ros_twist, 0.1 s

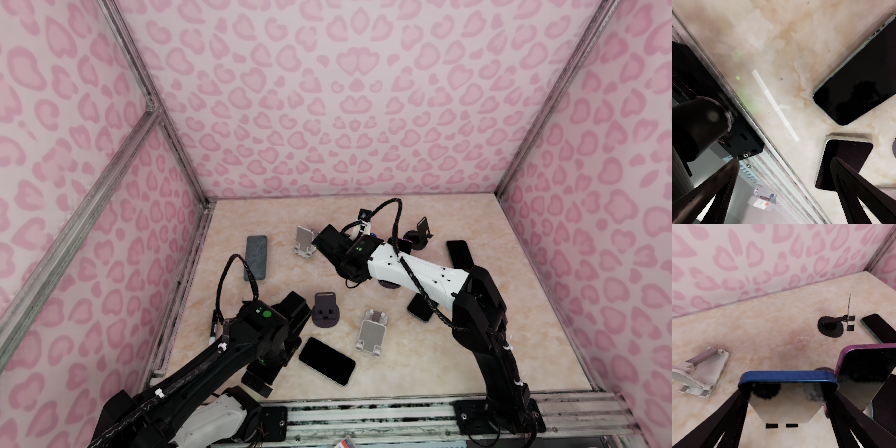R 414 -2 159, 77 -28 -58, -34 -94 0, 71. L 101 231 84, -7 7 -100, 87 -48 -9, 90. Camera -103 89 875, 64 -2 -77, -3 -100 0

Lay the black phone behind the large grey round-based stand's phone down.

right_twist: {linear: {x: -0.172, y: -0.162, z: 0.012}, angular: {x: 0.40, y: 0.62, z: -0.47}}
right_gripper: {position: 0.060}
left_twist: {linear: {x: 0.000, y: 0.000, z: 0.000}, angular: {x: 0.00, y: 0.00, z: 0.00}}
left_gripper: {position: 0.090}
